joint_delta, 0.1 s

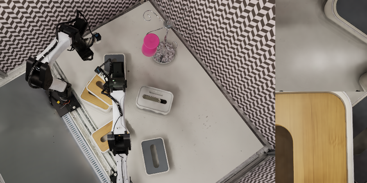R joints 59 137 138 -71 -18 -49, 235 181 140, -10 43 -90, 94 33 5, 46. L joints 30 79 62 -69 12 30, 223 395 123, 16 -14 -98, 0 -99 15, 68. Camera 139 -219 1380, 15 22 -96, 83 -56 0

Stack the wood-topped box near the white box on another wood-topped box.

R518498502494461473455 L500500500500500500501
